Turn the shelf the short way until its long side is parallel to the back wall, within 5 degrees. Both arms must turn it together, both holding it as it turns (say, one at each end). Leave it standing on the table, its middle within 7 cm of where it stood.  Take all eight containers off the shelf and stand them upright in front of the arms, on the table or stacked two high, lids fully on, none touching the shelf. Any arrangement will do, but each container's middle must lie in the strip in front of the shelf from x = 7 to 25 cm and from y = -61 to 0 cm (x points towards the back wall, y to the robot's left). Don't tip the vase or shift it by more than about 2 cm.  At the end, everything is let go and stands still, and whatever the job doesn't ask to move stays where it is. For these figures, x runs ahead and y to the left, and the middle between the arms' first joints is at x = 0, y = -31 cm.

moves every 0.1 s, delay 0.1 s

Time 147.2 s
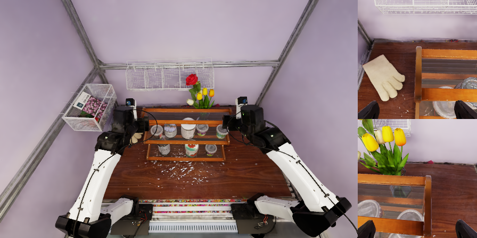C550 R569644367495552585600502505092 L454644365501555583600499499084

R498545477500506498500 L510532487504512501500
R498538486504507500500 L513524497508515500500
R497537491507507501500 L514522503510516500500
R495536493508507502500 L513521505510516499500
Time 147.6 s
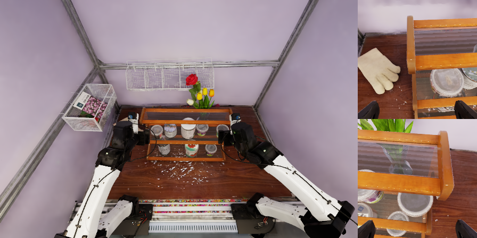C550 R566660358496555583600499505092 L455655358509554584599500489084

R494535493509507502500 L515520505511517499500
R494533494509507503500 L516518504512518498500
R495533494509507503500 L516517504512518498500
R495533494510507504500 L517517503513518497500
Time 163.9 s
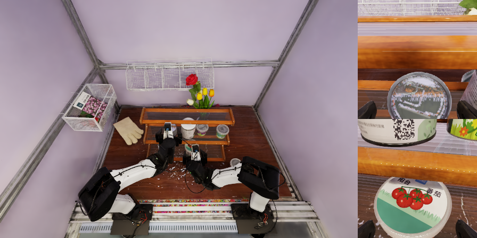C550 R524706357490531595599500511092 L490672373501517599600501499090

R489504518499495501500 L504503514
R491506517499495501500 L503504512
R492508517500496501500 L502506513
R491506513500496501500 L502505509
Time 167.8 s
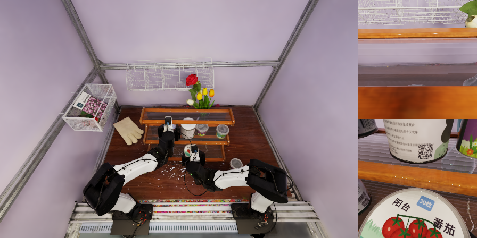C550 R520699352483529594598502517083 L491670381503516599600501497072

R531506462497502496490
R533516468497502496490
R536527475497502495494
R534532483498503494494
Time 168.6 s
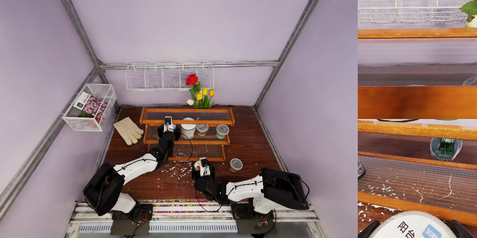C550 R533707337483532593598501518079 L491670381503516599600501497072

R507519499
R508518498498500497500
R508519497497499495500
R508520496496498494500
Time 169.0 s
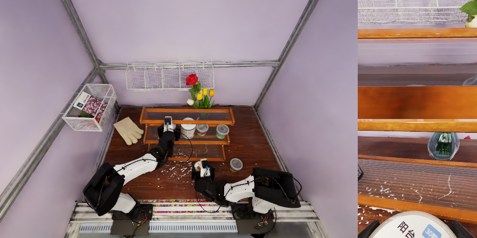C550 R533708338484528595599504515079 L491670381503516599600501497072

R507520496496498494514 L500500487
R507520496496498493514 L500499474
R507512494496498493510 L499499461
R505498492497499495500 L497498455
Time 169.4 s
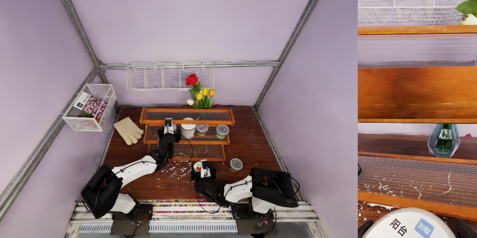C550 R534711337484529594599503516092 L492670376505516599600501495072

R503485491498499497500 L495500455499497501490
R502484493 L493504469498496502490
R503476494 L497507471497496503490
R505471494 L502509468497497504490
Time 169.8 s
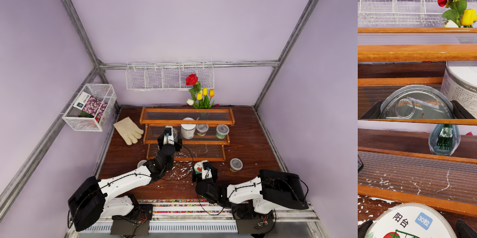C550 R534709334483532593598502518092 L493666363508514599600498493072

R506461493501502498500 L507510460497499504490
R507468495502503498500 L503508470498498504490
R517473506502504496500 L503513475498498504490
R528478516501505495500 L508519476498498504490
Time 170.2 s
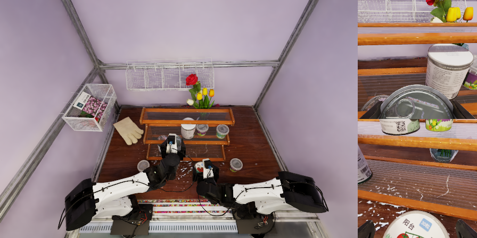C550 R534699332481532593598504519092 L498666352511515598599498489072

R532473522502505496500 L515523471498500504490
R534473525501504496500 L514533476498501504490
R532478524500502494500 L507543484499499504490
R530481523499500493500 L503548489499498504490
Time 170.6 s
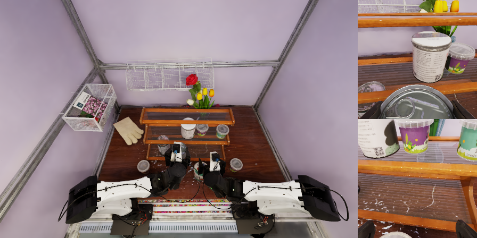C550 R544690339487530595599506511092 L505672343516516597599500484072

R528481523499499493500 L502545492
R527480522499499493500 L502540494501499498490
R525479522499499494500 L499538496502499497490
R522477521500498495500 L498539497502499497490
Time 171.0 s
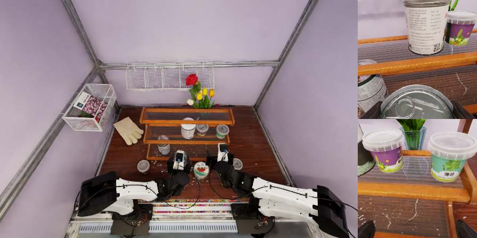C550 R555685347493531595600503506092 L506689340516519597598505483072

R520472521500497497500 L500538497502499496490
R517471520501497498500 L501535498503499496490
R514472517501497499500 L500533498503499496490
R511475515501497499500 L499531497503500495490
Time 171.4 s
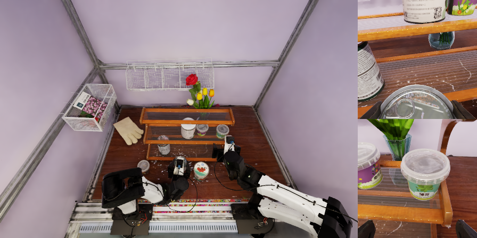C550 R563680354497532595600501503092 L506704339517520597598506482072

R506480509501496499500 L498523498503499495490
R502483505502496500500 L497517498503499496490
R498486501502496500500 L497506499503499497490
R499486501502498500500 L496501499
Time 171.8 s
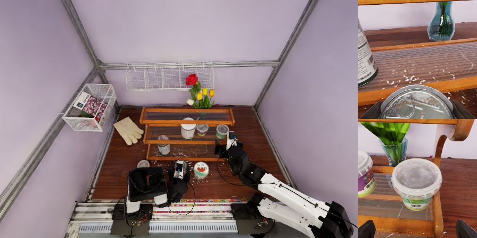C550 R566678357496533594600501504092 L506712339518519597598503481072

R500486501 L495500499
R501485501503499500500 L495502499
R501486501503499501500 L494504499500499504522
R501491500 L493506499500499505522
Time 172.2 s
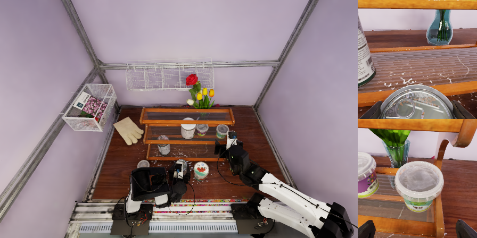C550 R565676357494532594600500506092 L507711339519516597598497481074

R500496500 L494506499500499505515
L495506499500499505500
L498504499499499503500
L499502499
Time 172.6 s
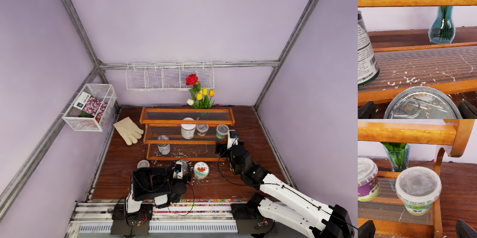C550 R565674357494531595600501506092 L505712339517516597598500482092

L499491495
L500479490500501500500
L501465495500503499500
L500461503500504500500
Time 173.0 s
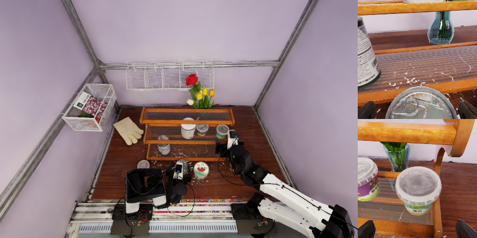C550 R565674357494531595600501506092 L506710337518516597598503482092

L500466509499505502500
L502472518498508505500
L506474524498510506500
L510472527498512505500
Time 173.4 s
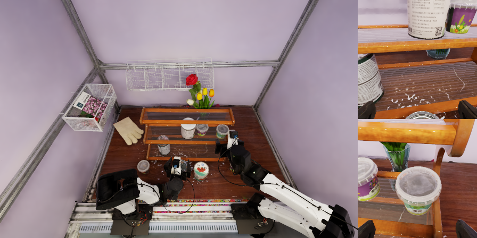C550 R565674357494531595600501506092 L504695340521514597598498479092

L513470527499514504500
L515469527499516503500
L515469526499516503500
L515478516499513502500
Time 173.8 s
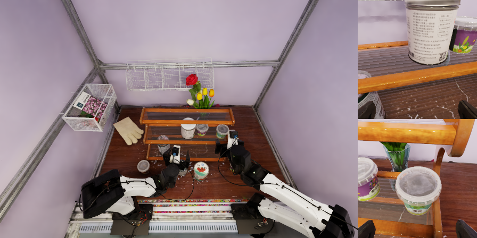C550 R565674357494531595600501506092 L504686350526515595596500473092

L515479512499513502500
L513481511499512501500
L510476515500510500500
L509473513501509498500
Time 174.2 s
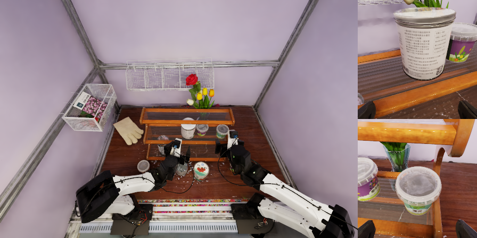C550 R565674357494531595600501506092 L506682356534518592594503465092

L510475510501509498500
L508481505501507498500
L507481505501506498500
L506481505502506497500
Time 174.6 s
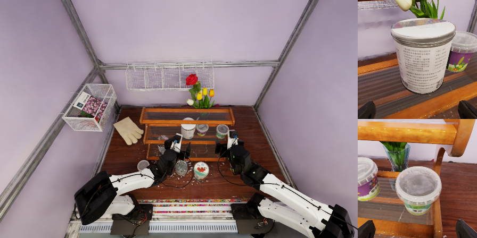C550 R565674357494531595600500506092 L508679359538519591592503461092

L505478507502505496500
L505476507503505496500
L505475506503505496500
L505477506502505497500
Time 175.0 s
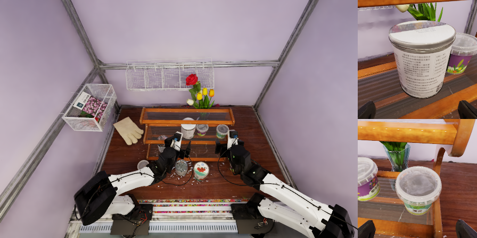C550 R565674357494531595600500506092 L508678361540520589591503459092

L504479504502504497500
L504481502502503496500
L504482501503503496500
L503482501503502496500
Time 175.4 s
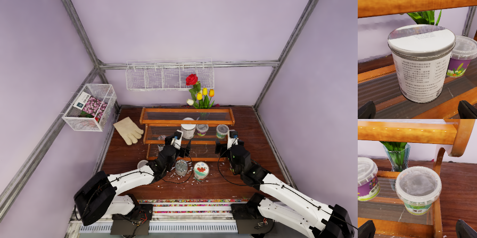C550 R565674357494531595600500506092 L508677362541521589590503457092

L503482501503502496500
L503482501503502496500
L502483501503502496500
L501488501502502497500
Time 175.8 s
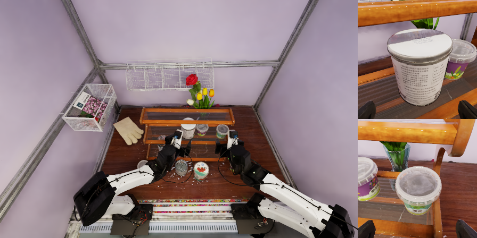C550 R565674357494531595600500506092 L509675362543519589590502456092

L501494501
L501498500
hold
hold
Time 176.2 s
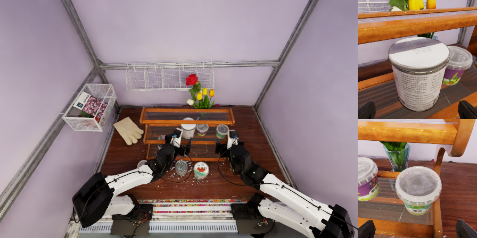C550 R565674357494531595600500506092 L509673362544517588589501455092

hold
R500498511 L505497509
R499496522 L511495519
R498495530 L515497526
R494494532 L517505528
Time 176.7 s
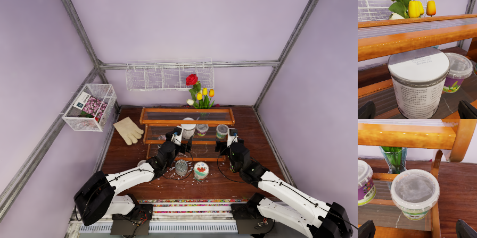C550 R566675361496533594600500504092 L511670365544515588589500455092

R493493530503497501500 L515508527
R492491529503497502500 L514506525
R493491521503497502500 L510503518
R495494517503497502500 L509505515
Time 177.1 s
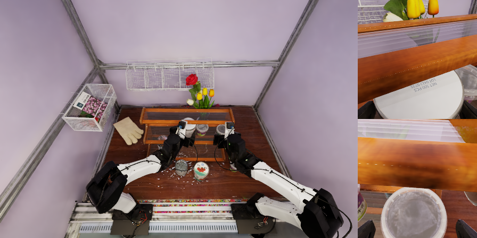C550 R566675371497534594600499504092 L515670374544517588590500456092

R496497514503497501500 L508507514
R498499514503498501500 L507509514
R497498510502498501500 L505508510
R497494506503498501500 L503506505
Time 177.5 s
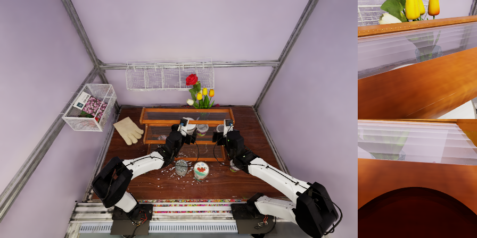C550 R565676374496534594600500504092 L517671377544517588589500455092

R497493504503498501500 L502504503
R498494503 L502505502
R499496502 L502505503
R499496502 L502505503
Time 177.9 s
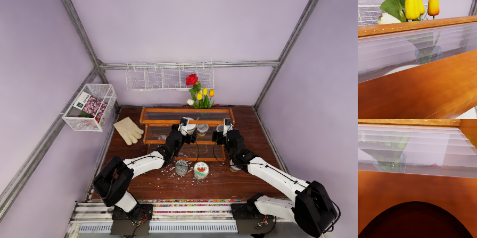C550 R565675375495533594600500505092 L518671378544517588589500455092

R499497502501499500464 L501505502500499501481
R499498501501499500464 L500503501500499501481
R500491500500500500480 L499493499500499500490
R500483498500500500492 L499485498500499500492
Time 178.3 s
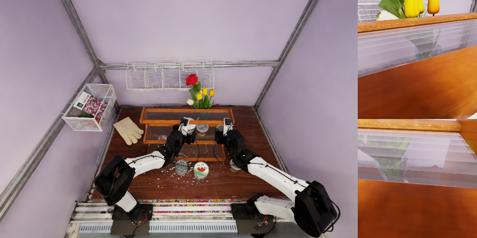C550 R565674376494532595600500506065 L518672378544517588589500455082

R500484498500500500492 L499485498500499500492
R501490497500500500492 L499486498501500500492
R502498495 L498486497
R502499495 L498487497
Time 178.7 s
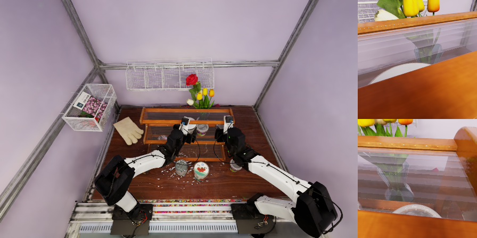C550 R564671377494531595600500506065 L519672379544519588589501455082

R502499495 L498487497
R502498496 L497486497
R502498496 L498487497
R501500498 L499488498
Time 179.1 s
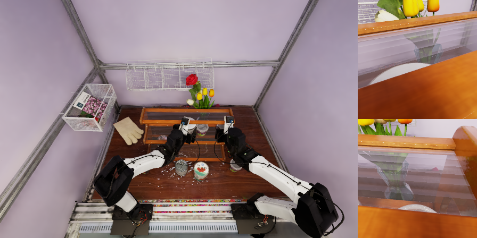C550 R565670376494531595600500506065 L518671378544519588589502455082

L500492499
R500502499 L500496500
R500502499
hold
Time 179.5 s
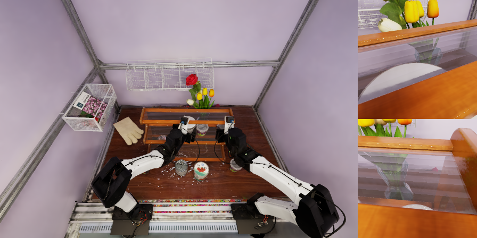C550 R565670376494531595600500506065 L518669378544517588589501455082

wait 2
R501500488 L494498488
R502500475 L488498476
R504500463 L482500464
R504501458 L480508458
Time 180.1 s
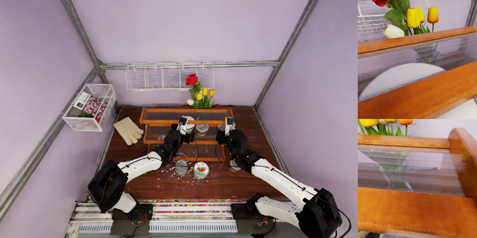C550 R565669371493530595600500508065 L516666374544515588589500455082

R506505458498504499490 L480513458497499502490
R506509471497505499490 L485512471497499501490
R507512470496506498490 L485511472497499501490
R507513468495508498490 L483510470497498501490
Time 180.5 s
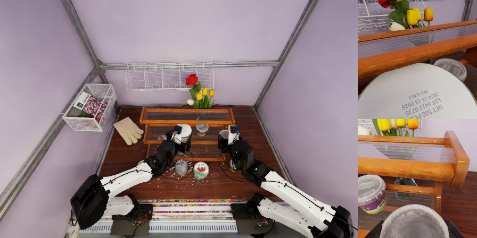C550 R564666359491528596600502509064 L510665362545515588589502454082

R505512459496508498490 L480511461497499501490
R508510469497509498490 L484515470496499501490
R511518472497511497490 L488525470495498503490
R511525473497513497490 L493534468494498505490
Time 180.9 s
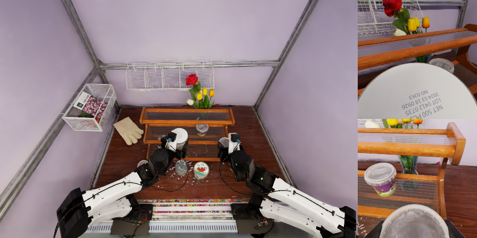C550 R562666347491529595600503509064 L505660351546510588589500454082

R508529468497512497490 L495538459494499505490
R510523477499512497490 L493531471495498504490
R515528485500513497490 L497531476495496504490
R516534490501512497490 L503536476495496504490
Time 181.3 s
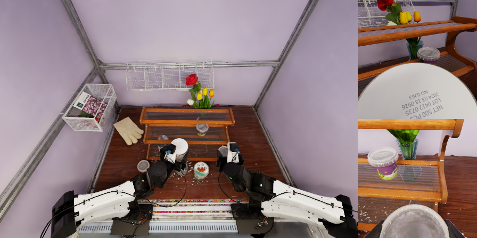C550 R560672338495532595600504504064 L505664339549511587587500451082

R512543489501510496490 L510542469495497505490
R509532492501508497490 L506538477496497505490
R508530494502507498490 L505535481497495503490
R509530496503507499490 L505534480498495501490
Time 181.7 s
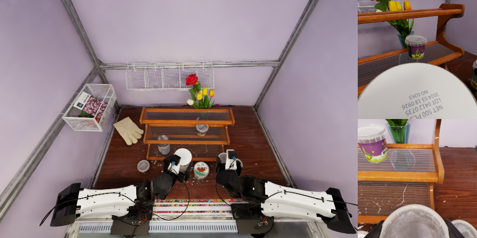C550 R562684335501534594600501499064 L509671329550515585586502449082

R508537496503506499490 L509538474498496501490
R506526498503506500490 L505533480498497501490
R504525498504505501490 L501535485499495501490
R504526498504505502490 L500538486499495499490
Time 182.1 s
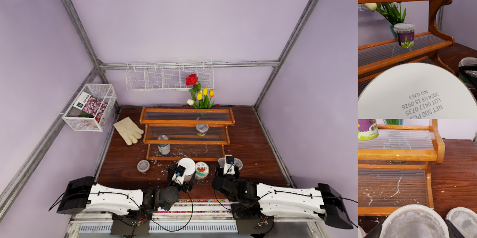C550 R563694334504535593600499496064 L514678321552516584585503447082

R505534497504505501490 L503547482499496501490
R505523499504505500490 L500538487
R504518499505504502490 L497535491499497499490
R504515500506504503490 L496538493500496497490
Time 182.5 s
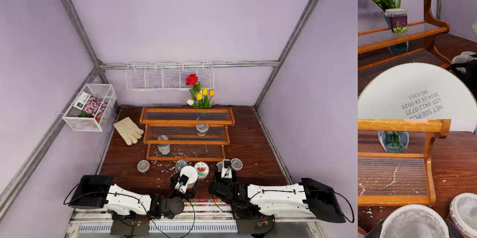C550 R563705333507536593600498494064 L517689315551517584585503448082

R505519499505504501490 L497549491
R506519499505503499490 L496551492500498500490
R506515500505503500490 L494543495499498497490
R506507500505503501490 L491533499499497495490
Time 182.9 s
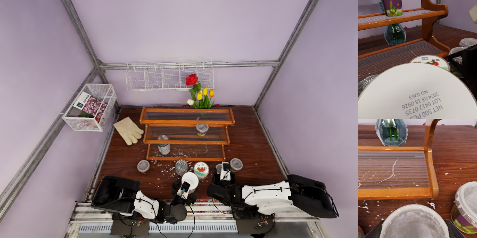C550 R563711332507536593600499493064 L518701312550518584585506448082

R505501501505503500490 L490527501499497496490
R505497501505502500490 L490516502499497496490
R507498500505502498490 L489510502500498498490
R508499500504502496529 L488508502
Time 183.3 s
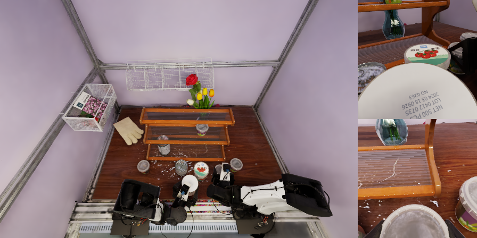C550 R563714332506536593600503492064 L519708311551516585586501448082

R509499500504502495529 L487510502500498503490
R508499500503502495520 L487513502501498505490
R506501499502501496500 L487514502501498506490
R503501499 L489512502501499506490
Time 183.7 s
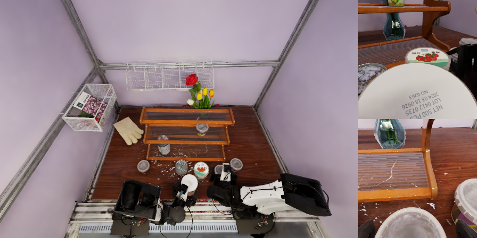C550 R564713333508532594600502491092 L518708311551515585586498449082

R503502499 L494507501500499504490
R501490496 L497503500500500502514
R499479491 L499502500500500501511
R492458492 L498490496500500501509
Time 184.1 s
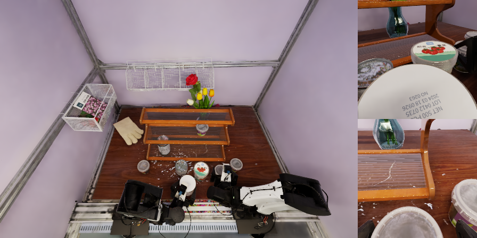C550 R565712332509531595600500491092 L516710312549516586587502450088

R488444494 L498478492
R485444510498501498500 L492461488
R482451524497499495500 L486454488500498503500
R481465533497498494500 L474473502499494508500
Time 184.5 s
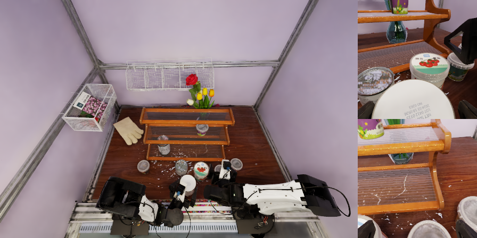C550 R558695332507531595599505491092 L515699308551514585586494449092

R473472534496495496500 L464497516499491513500
R465474533496492498500 L456518527499489518500
R461473534496492500500 L454522530498488517500
R460472535497492502500 L455519529497489513500
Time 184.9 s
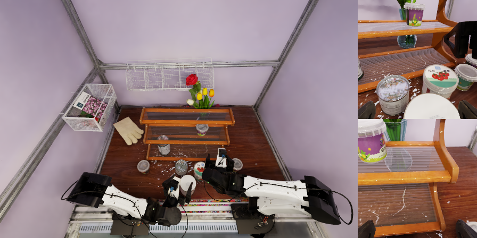C550 R556688341512532594599498488092 L508692311545516588589493455092

R461472535497492503500 L457517528496490510500
R470479525498492504500 L471515518496495509500
R472480523498493504500 L475514519495495508500
R472480524498493504500 L476514522495495507500
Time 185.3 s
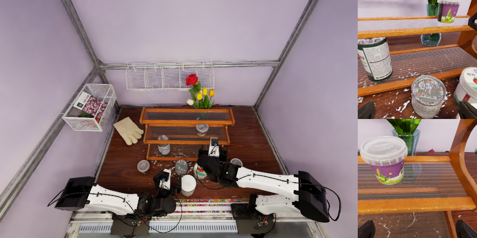C550 R547682351510534594599496491092 L494695321531520593595496469092

R469476530499494504500 L469516529494493507500
R475480522499494505500 L480513518495497507500
R479483517500494505500 L487511519495498506500
R481484515499494505500 L490514524494498507500
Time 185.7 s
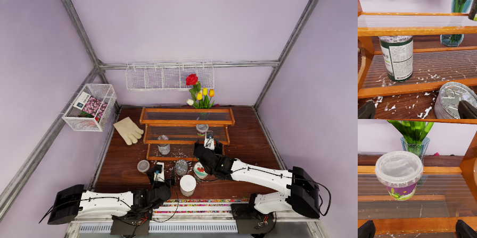C550 R542678358509535593600496492092 L485697329520524595598496481092

R480483518500495505500 L484516534493495506500
R482484515500495505500 L493512523495499504500
R486489510500495504500 L502509521496501502500
R489491506500496504500 L507507521497502500500
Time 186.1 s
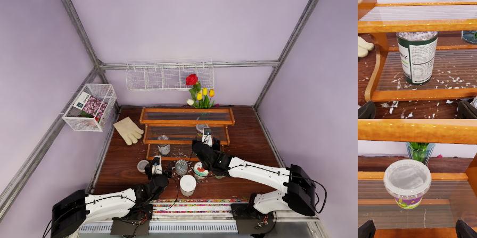C550 R539675361507536593600496494092 L478701338508530595600501492092

R490491506500496505500 L503507525497500500500
R490490506500496505500 L505501523498500498500
R490490506500496505500 L509495520500501497500
R492491505501497504500 L512490515501503496500
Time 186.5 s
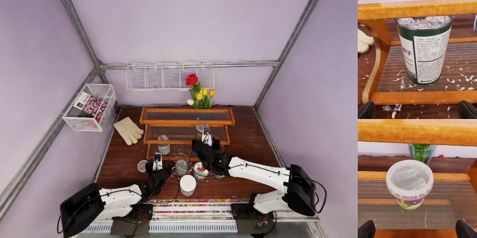C550 R539675361506536593600497495092 L476707344502536593600504496092

R494495503501498503500 L510492513501502497500
R496498502 L509494512501502498500
R498499501 L508496513
L507496513500501498500
